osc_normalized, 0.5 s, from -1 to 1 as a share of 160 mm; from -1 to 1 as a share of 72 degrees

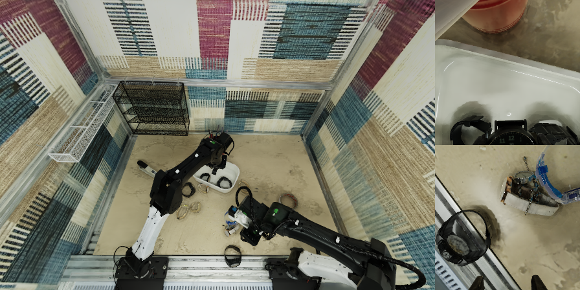R 104 -109 107, -5 28 -96, 79 -58 -21, 38. L 438 10 104, 29 -5 -96, -18 -98 0, 38. Camera -60 18 894, 62 -1 -78, 0 -100 2

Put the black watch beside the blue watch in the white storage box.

[-0.294, 0.073, -0.008, 0.042, -0.033, 0.326, 0.14, -0.002, -0.009, -0.004, 0.000, 0.000, 0.000, 1.00]
